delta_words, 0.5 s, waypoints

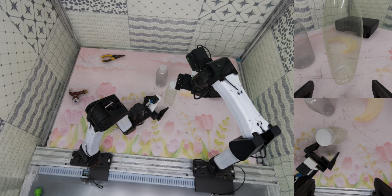R 185 654 380, -15 96 24, 96 20 -20, 84. L 87 849 408, 76 20 62, 63 0 -78, 84. Camera 920, 1 89 46, 100 -1 0

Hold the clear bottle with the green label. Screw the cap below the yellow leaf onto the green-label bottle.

R away 1 open 1 L right 2 up 30 away 2 tipaway 4 tipright 5 open 1
